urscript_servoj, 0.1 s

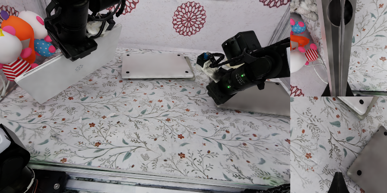R joints 25 78 39 -16 5 -19, 308 -176 78, 57 16 -81, 60 -76 27, 0. L joints -36 79 74 -78 -33 3, 251 236 214, 43 37 -82, -47 -69 -55, 15. Camera -149 22 431, 76 3 -65, 7 -100 4
servoj([0.4445, 1.3648, 0.6799, -0.2724, 0.0902, -0.3285]) # right
rq_move(255) # right
servoj([-0.6302, 1.3715, 1.2963, -1.3578, -0.5679, 0.0520]) # left
rq_move(214) # left

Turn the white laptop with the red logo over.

servoj([0.4451, 1.3599, 0.6696, -0.2683, 0.0909, -0.3297]) # right
servoj([-0.6303, 1.3628, 1.2620, -1.4892, -0.7704, 0.0191]) # left
rq_move(255) # left
